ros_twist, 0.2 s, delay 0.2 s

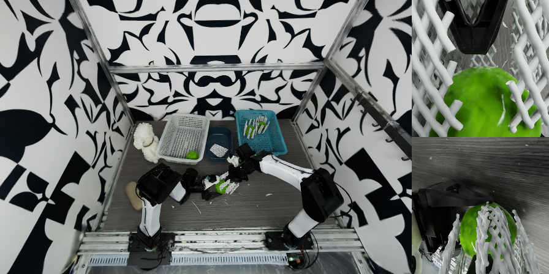R 252 -46 92, -5 57 -82, 8 -82 -57, 8. L 242 -4 25, 12 -93 -35, -99 -13 1, 65. Camera -127 63 907, 63 0 -78, -1 -100 0

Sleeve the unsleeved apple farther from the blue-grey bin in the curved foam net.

right_twist: {linear: {x: -0.001, y: -0.001, z: -0.005}, angular: {x: 0.00, y: 0.01, z: 0.01}}
right_gripper: {position: 0.008}
left_twist: {linear: {x: 0.000, y: 0.000, z: 0.000}, angular: {x: 0.00, y: 0.00, z: 0.00}}
left_gripper: {position: 0.060}
